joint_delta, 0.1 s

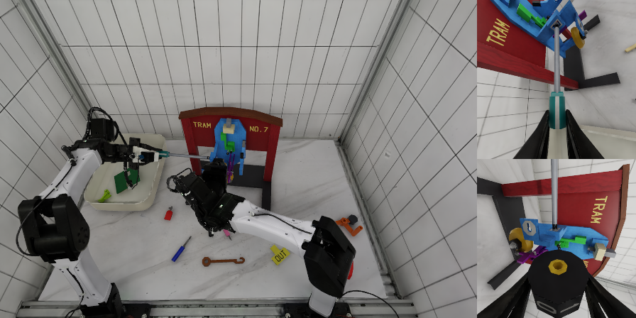R joints 58 100 81 -17 59 -58, 359 -4 253, 95 -11 -30, 30 -3 95, 70. L joints 5 106 94 -43 53 104, 457 216 225, 42 -76 -50, -70 8 -71, 22. Camera -120 -62 880, 64 0 -76, 0 -100 0

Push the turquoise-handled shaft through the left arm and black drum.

R500500500500500500459 L491494493512493489478
